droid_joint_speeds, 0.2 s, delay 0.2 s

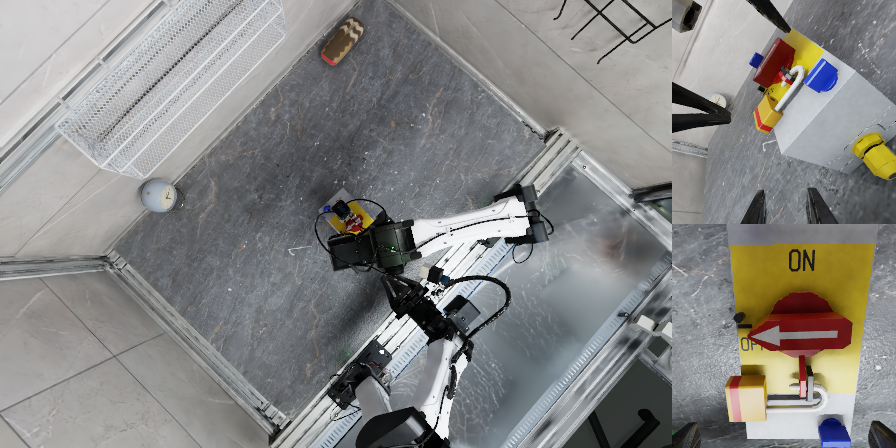R joints 56 121 117 -83 5 59, 248 31 155, 11 0 -99, -7 -100 0, 96. L joints -94 92 45 -46 -74 -39, 141 59 126, 96 -5 -28, -26 -57 -78, 24. Camera 289 91 928, 5 -5 -100, -73 -68 0

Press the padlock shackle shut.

[-0.01, -0.02, -0.05, 0.00, -0.01, -0.01, 0.00, 0.00, 0.00, 0.00, 0.00, 0.00, 0.00, 0.75]
